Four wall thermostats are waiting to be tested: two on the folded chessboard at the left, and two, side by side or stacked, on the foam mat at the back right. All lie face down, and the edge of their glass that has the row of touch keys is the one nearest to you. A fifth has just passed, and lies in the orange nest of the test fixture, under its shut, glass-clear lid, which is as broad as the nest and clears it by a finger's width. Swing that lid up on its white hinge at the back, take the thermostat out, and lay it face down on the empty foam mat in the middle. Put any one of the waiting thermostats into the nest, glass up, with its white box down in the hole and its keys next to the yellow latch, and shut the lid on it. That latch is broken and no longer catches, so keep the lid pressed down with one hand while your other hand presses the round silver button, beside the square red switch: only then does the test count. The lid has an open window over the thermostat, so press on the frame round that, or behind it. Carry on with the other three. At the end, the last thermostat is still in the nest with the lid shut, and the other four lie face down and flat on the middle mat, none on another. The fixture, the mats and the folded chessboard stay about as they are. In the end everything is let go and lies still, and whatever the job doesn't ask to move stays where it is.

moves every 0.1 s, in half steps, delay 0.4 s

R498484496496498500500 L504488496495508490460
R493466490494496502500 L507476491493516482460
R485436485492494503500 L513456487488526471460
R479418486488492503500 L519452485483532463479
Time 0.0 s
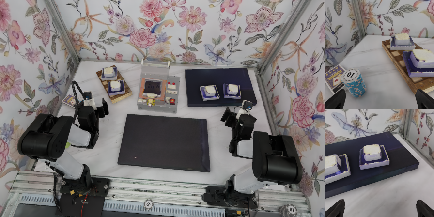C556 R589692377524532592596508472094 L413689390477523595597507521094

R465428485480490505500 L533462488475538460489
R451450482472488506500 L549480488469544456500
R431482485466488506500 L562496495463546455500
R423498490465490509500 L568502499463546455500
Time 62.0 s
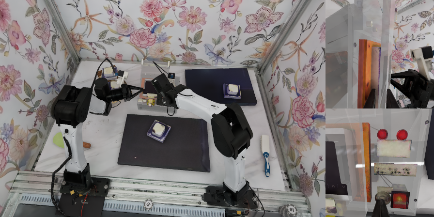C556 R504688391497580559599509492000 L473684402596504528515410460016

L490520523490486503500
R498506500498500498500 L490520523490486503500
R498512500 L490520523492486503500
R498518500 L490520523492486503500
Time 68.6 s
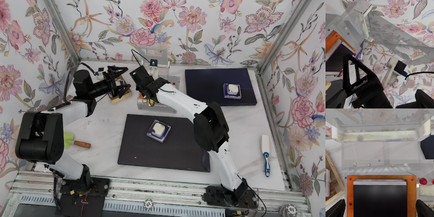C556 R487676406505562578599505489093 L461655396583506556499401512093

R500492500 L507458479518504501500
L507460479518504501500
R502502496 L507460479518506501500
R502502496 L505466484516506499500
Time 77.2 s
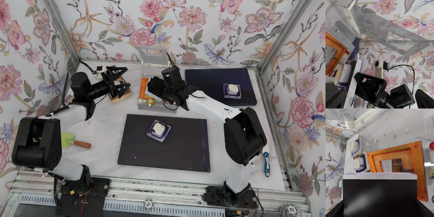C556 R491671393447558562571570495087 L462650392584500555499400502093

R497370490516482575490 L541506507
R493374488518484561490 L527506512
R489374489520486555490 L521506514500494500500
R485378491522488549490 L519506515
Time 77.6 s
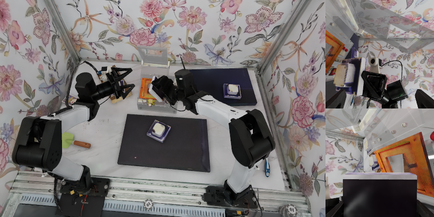C556 R494669393431543558548588491087 L469650391585501553499400502093

R487386491521488547490 L519506515
R493398492519490543490 L521504514
R498408494519492535490 L515502515
R496420496516494533490 L515500515
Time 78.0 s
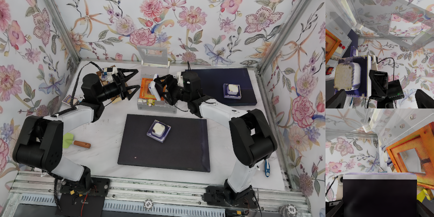C556 R492665392421528554528596491087 L473651390584501554500400502093

R494428498514494531490 L515498515
R492436501514494531490 L517498515
R494446500514494523490 L513496515
R498450498513494519490 L507492516
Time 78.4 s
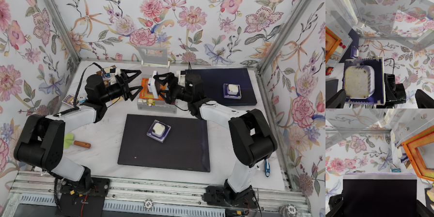C556 R491659391417517553515599492087 L476652390584502554500400503093

R500448496515496515490 L503490516
R502446498515496513490 L503490516
R502450498515498511490 L503490514
R502452498515498511490 L503490514
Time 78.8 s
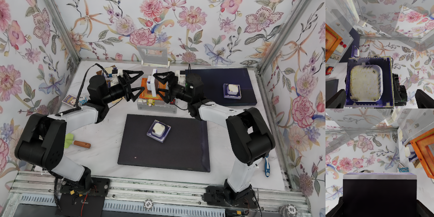C556 R490658391415511552507599492087 L478653390584503554500400504093

R502456500515498509490 L503490512
R504462500513498507490 L503492508
R504472500508500505490 L502494504
R502478500
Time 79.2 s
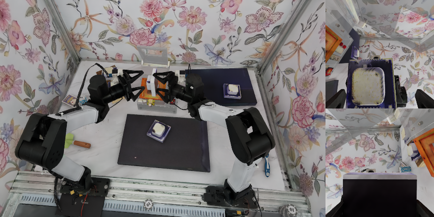C556 R490656391414508551505600493087 L478653391584502554500400503093

R500484500
R500488500
R500490500
R500490500
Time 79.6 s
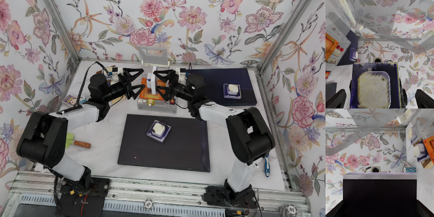C556 R490653391414503551502600497087 L478651392584501555500400502093

R500490500
R500490500
R500490500
R500494500
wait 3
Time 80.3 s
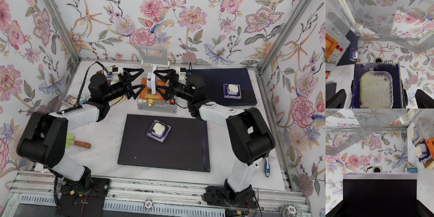C556 R490652391414502551501600498087 L478651392584501555500400502093

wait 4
R489502491498496498490 L509502491500502500479
R479502484498494498490 L519502485500506500479
R472502480500492498490 L525504480500508500488
R470502476500492498490 L520504478500508500500
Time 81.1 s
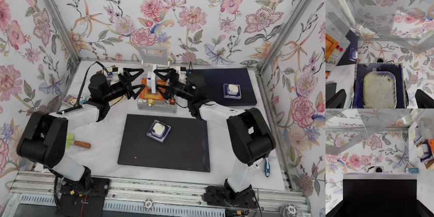C556 R490651391414502551501600499087 L478651392584501555500400502093

R477502482500494498490 L511502485
R487502489 L503502492
R496502494 L500502494500500500463
R496502496 L500504494500500500463
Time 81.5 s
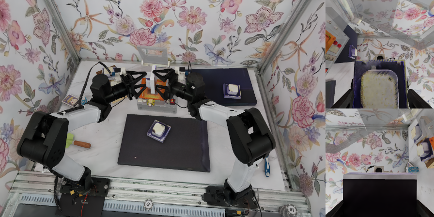C556 R487651389413502548501600498087 L482651389586501552500400502072

R496502496 L500504494500500500481
R496504496 L498500494500500500486
R496504496 L500502494500500500486
R496504496 L500500494500500500486
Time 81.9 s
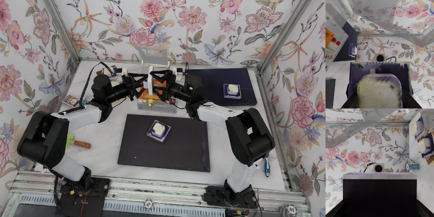C556 R487651388412502548501600498087 L482652389586501551500400502050

R498504496500498500514 L498500494
R498504496500498500508 L500500496
R498504498500498500507 L500500496
R498504498 L500494496
R500504498 L500494498
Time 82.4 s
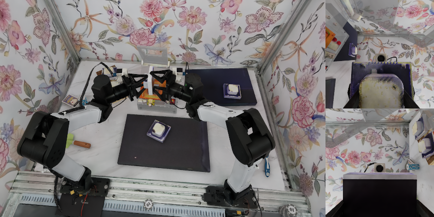C556 R486651388412502548502600498087 L482652389586501551500400503050

L500494498
R515504513500504500500 L487494509502496500490
R530504524500508500500 L473496518502492500490
R560506524501510488500 L464498499507496512490
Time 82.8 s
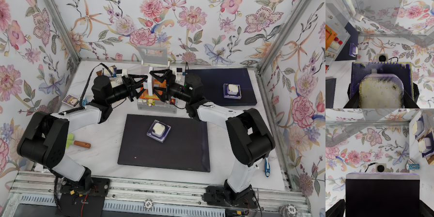C556 R486651388412502547502600498093 L482653389586501552500400503050

R584510520500510476500 L458498479510498521490
R603512516500510468500 L459502463510502529490
R603530511495508462500 L468508452512506533490
R593556509489504457500 L476518450513510537490
R587574512485502455500 L476532450509510539490
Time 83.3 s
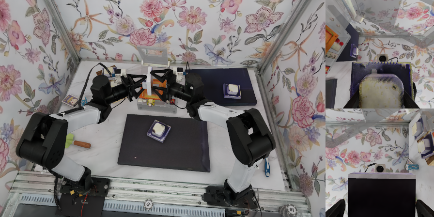C556 R491650390413503550504600501093 L479652388584504553503400502050

R589582516483502453500 L478540449509510539490
R591580515483502455500 L482544449509508539490
R591574513483502457500 L484544449509508539490
R591574513485502457500 L488546451509508539490
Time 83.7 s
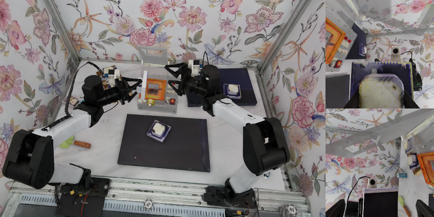C556 R507647393418514555521598506093 L475651380585514552519402494050

R589578514483502457500 L493546452511508539490
R589584514481502457500 L495548454511508539490
R590592518479502457500 L495550456511506539490
R594602519477504458500 L495550458511506539490
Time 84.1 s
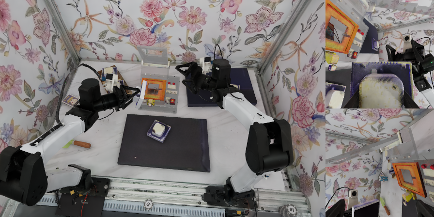C556 R520651397425530559540592505093 L472656372583526549536407489050

R596604517477506458500 L495550460511506539490
R597602515477508458500 L495548462511504539490
R599596515479508457500 L493548464513504539490
R599592517479508457500 L493546464513504539490
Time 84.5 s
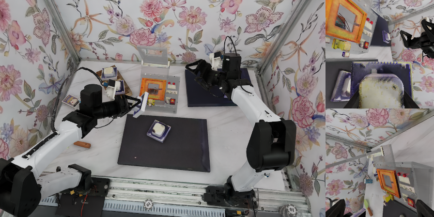C556 R535654402434543561559581506093 L473663362579540547553418481050

R601592517479508457500 L492546467513502539490
R601594515479508459500 L492546469513502539490
R601594513477508460500 L492544471513502539490
R601592511477508460500 L490544473513500539490
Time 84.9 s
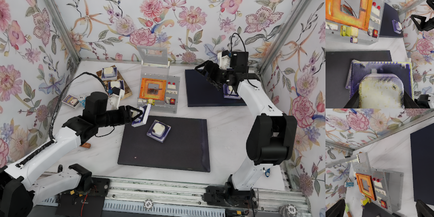C556 R546659406445554563572569504093 L474669355573550545565428474050

R601590511479508461500 L490544473513500539490
R601590509479510461500 L488544473513500539490
R603590509479510461500 L488546475515498539490
R603590511479510461500 L486548479515496539490
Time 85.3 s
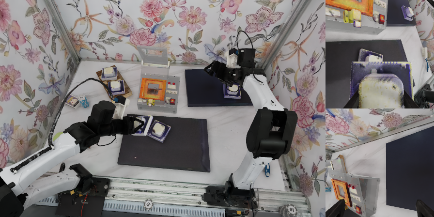C556 R561664412460564566586551501093 L475676346565562545576445466050

R603590511479510461500 L485548481515496539490
R597596507479510463500 L483548489515496537490
R587598504480510467500 L484546497515494535490
R574596501480508471500 L484544501512492531490
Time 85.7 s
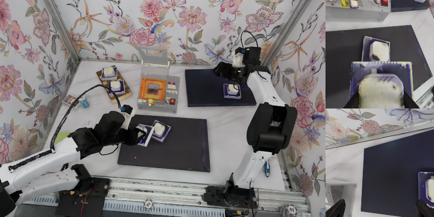C556 R573669416474570567593536499093 L475682339557569545582460459050

R566586501484508477500 L486536505512492527490
R558576502487508481500 L486528507510492521490
R548572498487508483500 L487524511509492517490
R536576493485508485500 L487522513507492516490
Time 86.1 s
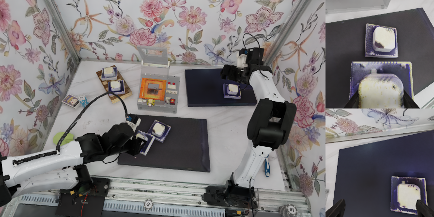C556 R585676419490575566598517495093 L475690335546575548586477454050

R529582488483508487500 L489520513507492514490
R523588484481508487500 L491516513507494512490
R521592482481508489500 L493514511507494512490
R521590482481508489500 L495514512507494510490
